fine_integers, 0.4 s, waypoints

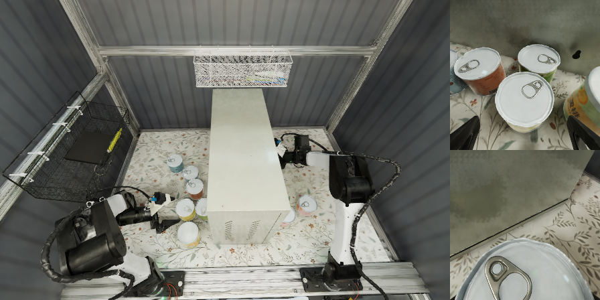R 519 -176 25, 42 72 -55, 86 -51 -2, 74. L 235 260 72, 30 -84 -45, -94 -33 0, 91. Camera -51 60 794, 63 -1 -77, -2 -100 -1
51902,-17619,2451,-20945,-11854,-11170,7370,23506,26046,7211,18361,-13035,11376,9140

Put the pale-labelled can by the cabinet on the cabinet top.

51227,-18420,5090,-20857,-11815,-11277,3306,23496,26041,7227,18361,-13029,11369,9140
